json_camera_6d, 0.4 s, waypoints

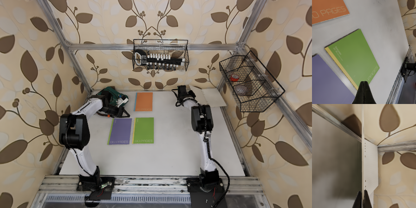R 308 -64 1106, 70 -17 69, 49 -59 -64, 2. L -185 78 909, 76 37 53, 60 -8 -80, 0. Camera 884, -1 -64 -77
{"right": {"position": [0.308, -0.064, 1.106], "rotation": [-0.518, -0.788, 0.332, 0.490, -0.591, -0.641], "gripper": 0.002}, "left": {"position": [-0.185, 0.078, 0.909], "rotation": [0.256, -0.925, 0.280, 0.595, -0.077, -0.800], "gripper": 0.000}}

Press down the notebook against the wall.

{"right": {"position": [0.292, -0.059, 1.090], "rotation": [-0.560, -0.789, 0.254, 0.481, -0.559, -0.675], "gripper": 0.000}, "left": {"position": [-0.185, 0.078, 0.909], "rotation": [0.256, -0.925, 0.280, 0.595, -0.077, -0.800], "gripper": 0.000}}
